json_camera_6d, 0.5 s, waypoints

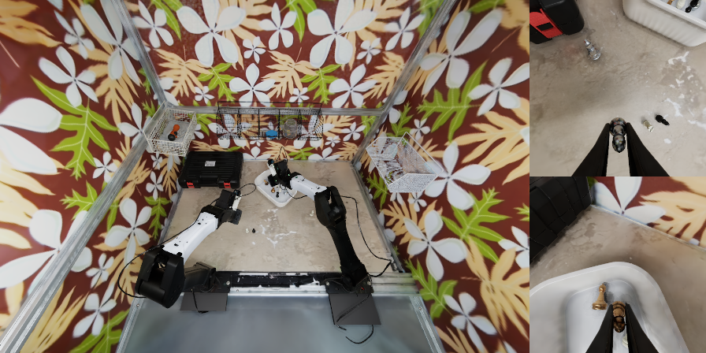R 43 10 1069, -35 -2 94, 87 -37 32, 18. L -147 188 868, 15 21 97, 94 26 -20, 24. Camera 895, 1 -63 -78
{"right": {"position": [0.043, 0.010, 1.069], "rotation": [-0.342, -0.927, -0.152, 0.871, -0.374, 0.318], "gripper": 0.018}, "left": {"position": [-0.147, 0.188, 0.868], "rotation": [0.293, -0.943, 0.155, 0.944, 0.260, -0.201], "gripper": 0.024}}

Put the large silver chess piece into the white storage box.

{"right": {"position": [0.043, -0.006, 1.050], "rotation": [-0.342, -0.922, -0.182, 0.867, -0.385, 0.317], "gripper": 0.040}, "left": {"position": [-0.097, 0.121, 0.897], "rotation": [0.304, -0.950, 0.068, 0.933, 0.283, -0.222], "gripper": 0.000}}
